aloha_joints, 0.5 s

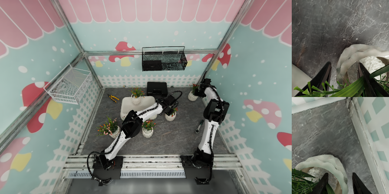R joints -18 143 127 -43 1 -1, 574 -498 65, 48 -19 -86, -31 -95 3, 39. L joints -52 141 124 -41 0 1, 380 -164 65, 33 -39 -86, -78 -63 -2, 39. Camera -56 44 796, 63 0 -77, -1 -100 0
[-0.908, 2.466, 2.171, -0.723, -0.002, 0.016, 0.43, -0.319, 2.490, 2.216, -0.751, 0.023, -0.018, 0.43]

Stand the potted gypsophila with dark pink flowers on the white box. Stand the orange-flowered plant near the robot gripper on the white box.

[-0.908, 2.464, 2.169, -0.718, -0.014, 0.022, 0.00, -0.319, 2.488, 2.209, -0.756, 0.023, -0.013, 0.00]
